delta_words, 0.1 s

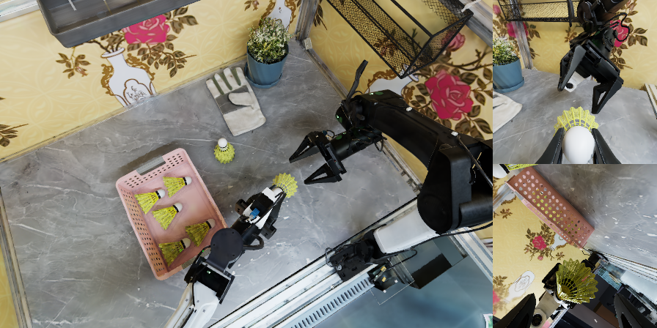R 145 600 202, -82 41 -39, 57 65 -50, 77. L 75 574 134, 66 10 75, 75 -1 -66, 28. Camera 754, 1 94 34, 100 -1 0

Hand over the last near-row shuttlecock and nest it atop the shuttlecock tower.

R right 22 up 18 tipaway 11 ccw 5 tipright 14 open 1 L left 53 up 6 away 28 tipnear 13 ccw 10 tipleft 7 close 5
